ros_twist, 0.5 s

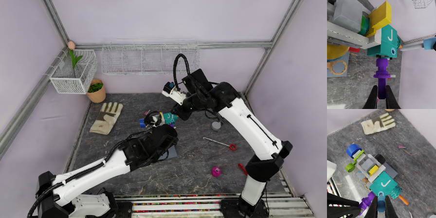R 315 14 345, 34 54 -77, 84 -54 -1, 13. L 246 23 275, 72 -41 -57, 19 -67 72, 10. Camera -110 67 878, 63 -2 -77, -2 -100 0

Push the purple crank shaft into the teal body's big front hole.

right_twist: {linear: {x: 0.000, y: 0.000, z: 0.000}, angular: {x: 0.00, y: 0.00, z: 0.00}}
right_gripper: {position: 0.010}
left_twist: {linear: {x: 0.018, y: 0.006, z: -0.002}, angular: {x: 0.00, y: 0.00, z: 0.00}}
left_gripper: {position: 0.000}
